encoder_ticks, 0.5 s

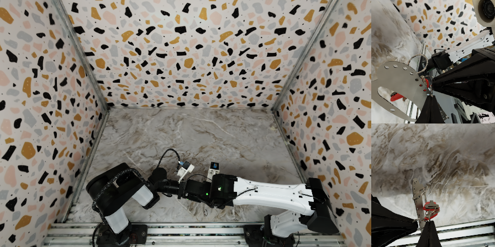R joints 77 87 72 -69 24 86, 130 -47 147, 41 -1 -91, -17 -98 -6, 2. L joints -45 99 16 78 54 -57, 135 -16 133, -15 -99 -4, -50 4 87, 2. Camera -121 57 875, 64 -1 -76, 0 -100 2
2919,3040,2864,1261,2318,3032,2,1540,3170,2226,2939,2664,1405,2

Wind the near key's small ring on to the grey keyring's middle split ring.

2917,3036,2861,1273,2316,3030,0,1549,3193,2225,2958,2667,1405,0
